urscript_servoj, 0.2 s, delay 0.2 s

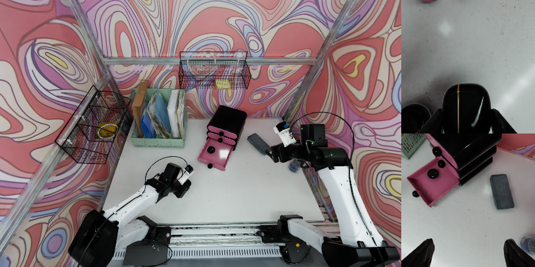R joints 1 63 76 -63 -14 -16, 276 -259 292, 63 26 -73, 38 -93 0, 73. L joints -30 64 28 -23 8 14, 216 150 60, 38 -38 -85, -72 -70 -1, 47. Camera -127 67 881, 64 -1 -77, -1 -100 0
servoj([0.0190, 1.0912, 1.3254, -1.0981, -0.2486, -0.2871]) # right
rq_move(61) # right
servoj([-0.5197, 1.1150, 0.4956, -0.4018, 0.1375, 0.2370]) # left
rq_move(129) # left

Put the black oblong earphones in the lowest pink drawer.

rq_move(59) # right
servoj([-0.5526, 1.2786, 0.7191, -0.4525, 0.1955, 0.2569]) # left
rq_move(172) # left
